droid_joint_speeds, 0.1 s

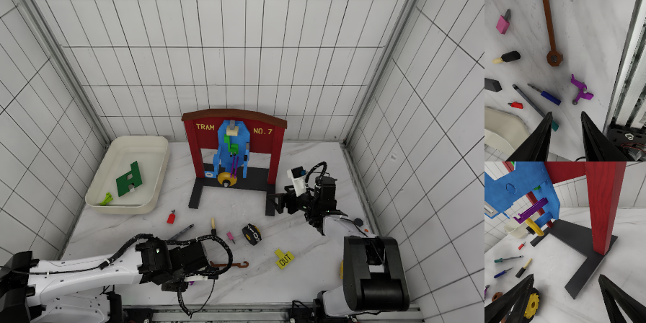R joints -1 85 37 14 -44 -2, 370 -196 126, 61 68 -40, 59 -73 -35, 92. L joints -69 74 49 -58 -15 26, 122 114 79, 27 -1 -96, -96 6 -27, 41. Camera -120 -62 880, 64 0 -76, 0 -100 0

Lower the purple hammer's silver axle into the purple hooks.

[0.00, 0.00, 0.00, 0.00, 0.00, 0.00, 0.00, 0.05, -0.03, -0.07, 0.02, 0.05, 0.00, 0.55]
